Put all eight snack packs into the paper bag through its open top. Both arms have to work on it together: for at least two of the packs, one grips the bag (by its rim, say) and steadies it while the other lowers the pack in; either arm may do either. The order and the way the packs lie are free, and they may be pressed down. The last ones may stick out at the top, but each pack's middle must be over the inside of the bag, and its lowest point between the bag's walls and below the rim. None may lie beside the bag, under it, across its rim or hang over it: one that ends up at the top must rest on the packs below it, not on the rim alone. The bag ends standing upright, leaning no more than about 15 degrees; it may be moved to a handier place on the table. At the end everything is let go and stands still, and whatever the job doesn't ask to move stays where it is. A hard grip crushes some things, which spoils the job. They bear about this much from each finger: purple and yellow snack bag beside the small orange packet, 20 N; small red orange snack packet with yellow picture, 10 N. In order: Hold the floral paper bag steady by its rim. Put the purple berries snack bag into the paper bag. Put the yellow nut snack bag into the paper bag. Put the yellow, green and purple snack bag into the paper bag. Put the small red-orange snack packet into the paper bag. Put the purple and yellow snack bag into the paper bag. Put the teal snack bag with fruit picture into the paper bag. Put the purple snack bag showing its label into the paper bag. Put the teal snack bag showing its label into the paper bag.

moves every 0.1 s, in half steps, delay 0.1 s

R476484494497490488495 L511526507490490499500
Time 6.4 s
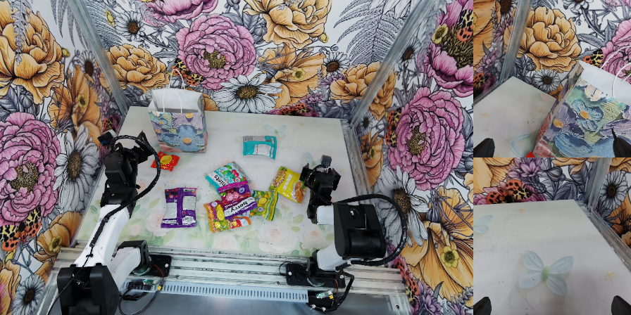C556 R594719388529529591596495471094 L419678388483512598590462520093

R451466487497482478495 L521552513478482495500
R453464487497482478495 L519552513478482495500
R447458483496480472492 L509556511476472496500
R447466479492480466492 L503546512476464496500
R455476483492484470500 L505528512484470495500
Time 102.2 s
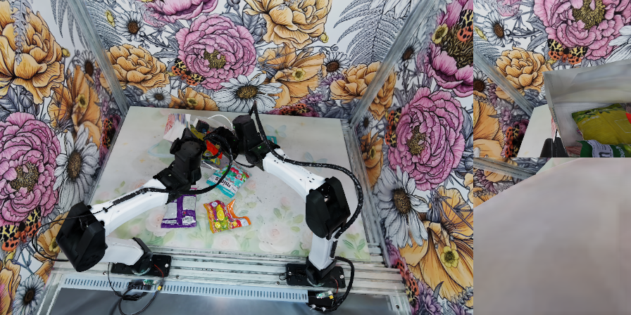C556 R488688395428549549554584495071 L466671393480510597583555512003

hold
R502504498
R502506498
R502508498
R502508498
R502508498498500498516
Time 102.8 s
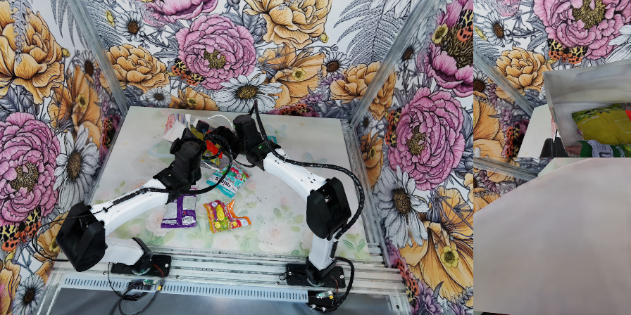C556 R488687395428549549554584496071 L466671393480510597583555512003

R502506500498500498516
R502506500498500498509
R500506500
R500504500
hold
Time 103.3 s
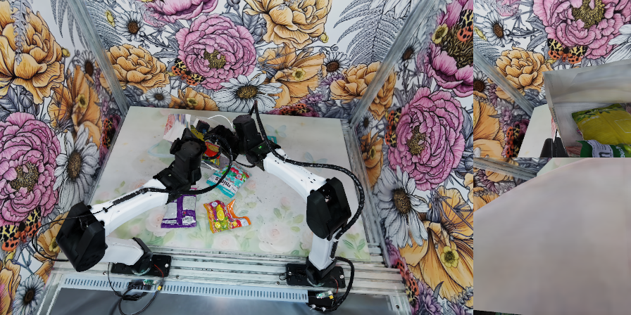C556 R488687395428549548554584495086 L466671393480510597582555511003

R519486483
R536468468
R544458461
R547464451510494495495
R548486441513488489495
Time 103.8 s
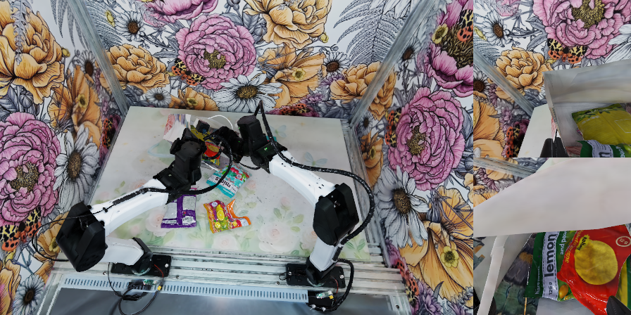C556 R493683389428550549554584495085 L466671393480510597582556511003

R538510445511486485500
R529526448515482481495 L481496523493500490498
R521534451519480479495 L463492547485500485498
R517540451519478479495 L456490557481500481498
R517536451521478477495 L450498565474500478498
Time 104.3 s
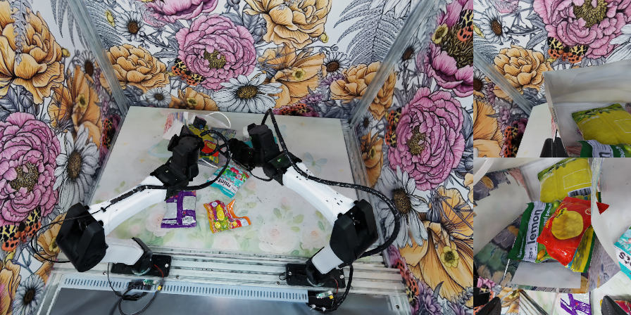C556 R501685378429553547563578506077 L463669396479513597584552511003

R513532447524476476495 L458520567468506478498
R513530449525478478495 L466536562465508480498
R515534451524478476495 L466546562462510478498
R515534455526478476495 L464546563462510476498
R513532459524480476495 L466540558466508476498
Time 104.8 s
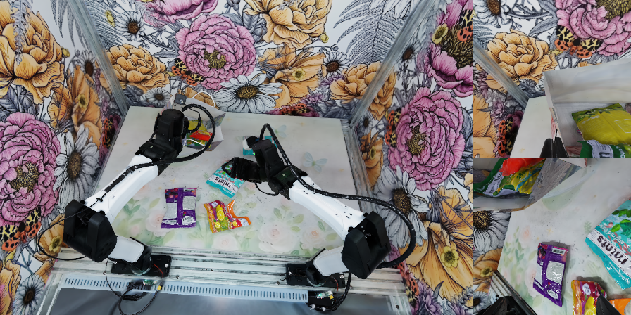C556 R505692367431558543570567524069 L451666409480528594590543507003

R513536455526476474495 L464540559466508474498
R515538453530474472495 L466542558466508472498
R512530465525480478495 L481540541472508478498
R512530467526480476495 L482542533475506480498
R510530469528478474495 L486544529475508480498
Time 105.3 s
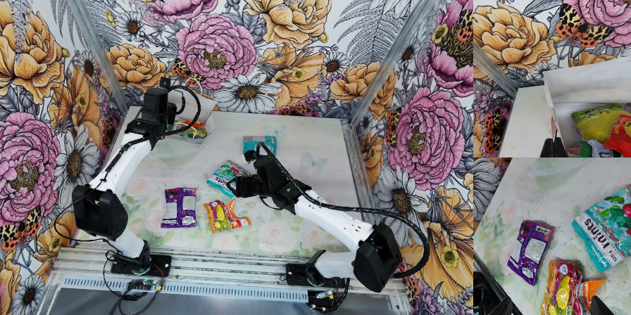C556 R508699357433562542574551543060 L441669421484544588595532501003

R512538463532474468495 L480542537474506478498
R512538465534472466495 L471542544474504476498
R510536471536472466500 L469544540474502478498
R510536475536472466500 L472548538472504476498
R507534482536472464500 L487544521477506479498
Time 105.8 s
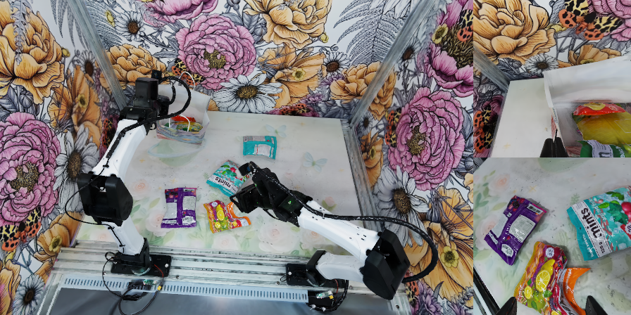C556 R510705348438566542572528563053 L435672430489554583597524498003

R505530486536472464500 L500540506481506483498
R503528488536472466500 L510534493485506487498
R507530486536474466500 L512528493487504489498
R507530486536474466500 L510524495489504491498
R503526488538474465500 L508522497491502491498
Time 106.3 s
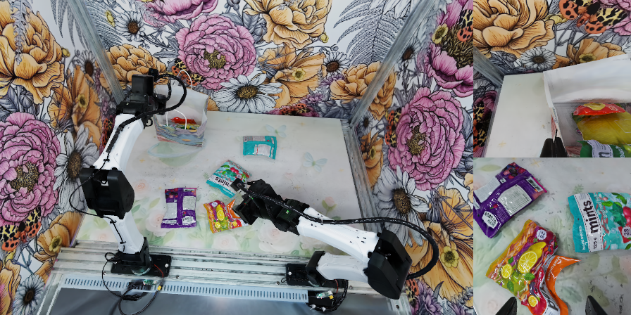C556 R511712343445570544561498579053 L433675432492559580598519496003

R501524490538472467500 L508520497491502493498
R501522492538472467500 L504516500494502494498
R501522492538474469500 L500510500
R499518492540474469500 L498504500
R499520490540474469500
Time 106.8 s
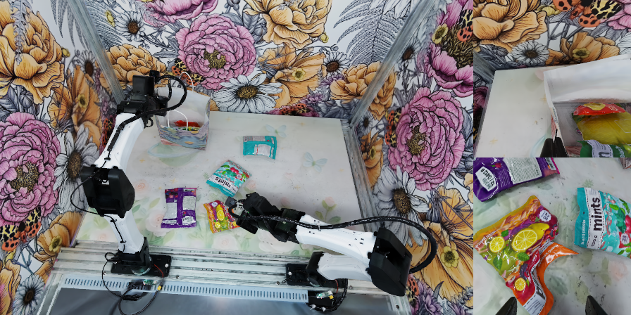C556 R513718338451572549541470586053 L434678431495563578599515494003

R499518492538474469500
R501518492538474471500
R500518494538474471500
R499520492538474469500
R497518492538474469500
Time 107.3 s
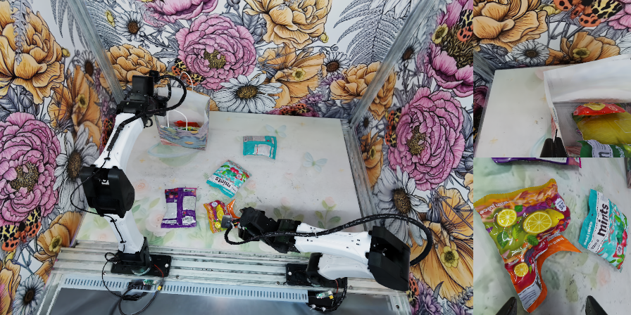C556 R514723334456571555515446583053 L434678431495563578599515494003

R497520490538476469500
R501526490538476467500
R502518498529484478500
R500514500527486480500
R498510500525486482500
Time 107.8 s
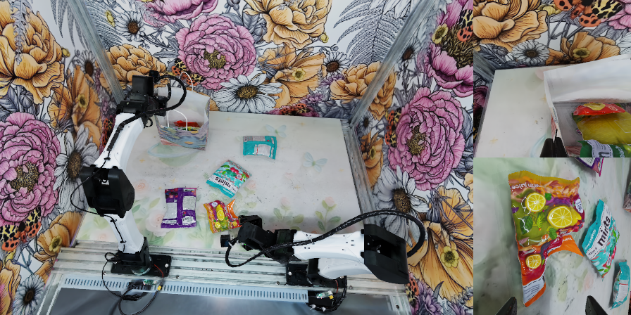C556 R515728331458567561490430571053 L434678431495563578599515494003

R496514494523486480500
R500514498517490485500
R500514498517492487500
R500514496517490487500
R500516494519488485500
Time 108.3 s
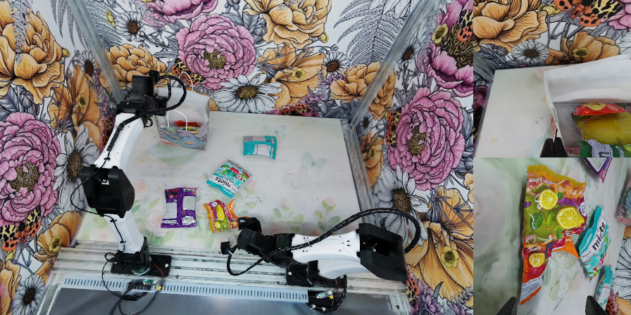C556 R515730329459564565477424561053 L434678431495563578599515494003

R500516494517490485500
R500510498513494489500
R498506502510498493500
R498504504506500498500
R500506504
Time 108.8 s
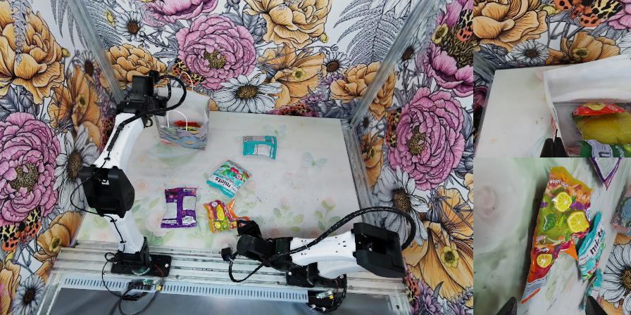C556 R515731328459562567468422553053 L434678431495563578599515494003

R500508502
R500508502
R500506502
hold
hold
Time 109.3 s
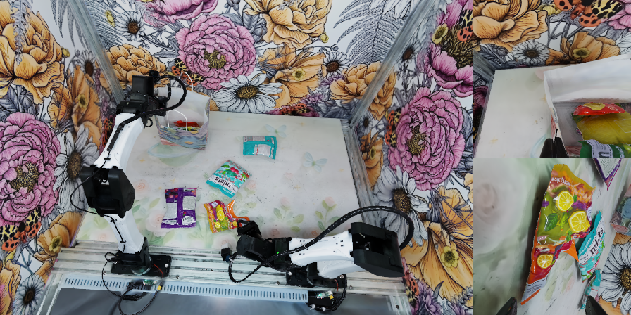C556 R515732328460562568467421552053 L434678431495563578599515494003

hold
hold
hold
R498524504
R495546508
R491558515
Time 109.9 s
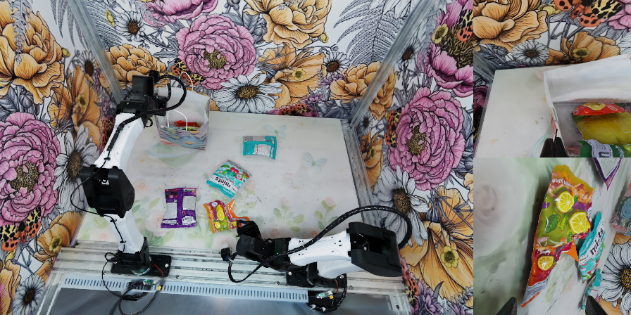C556 R515734328460562568467421552053 L434678431495563578599515494003

R483548519
R472524526501500510500
R474522526499498508500
R476524530494496502500
R476524534492494497500
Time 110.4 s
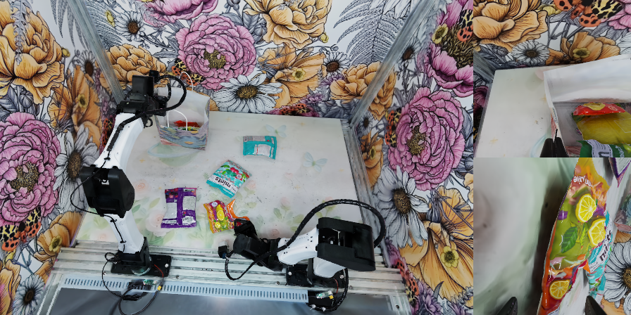C556 R512740333461558571470419550052 L434678431495563578599515494003

R500500500500500500500
R500500500
R516502471
R513502487
R512504493
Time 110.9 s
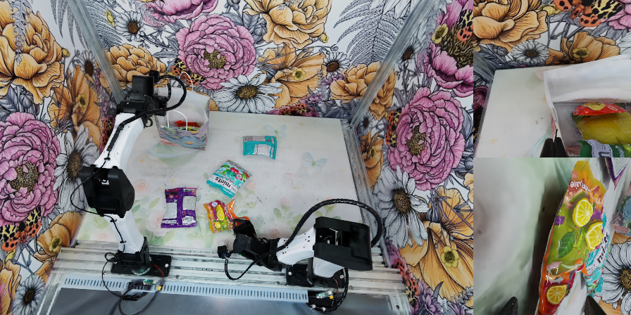C556 R512740333460557572470418548052 L434678431495563578599515494003

R508502497
R508502497
R506502498
R497508516492500497500
R488512535486498493500
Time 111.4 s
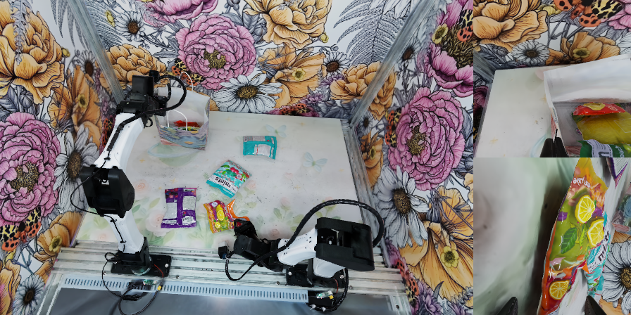C556 R512740333460557572471418549052 L434678431495563578599515494003

R484512531486496493500
R480512525489492493500
R477512516494490494500
R473510518494490496500
R473510522494492496500
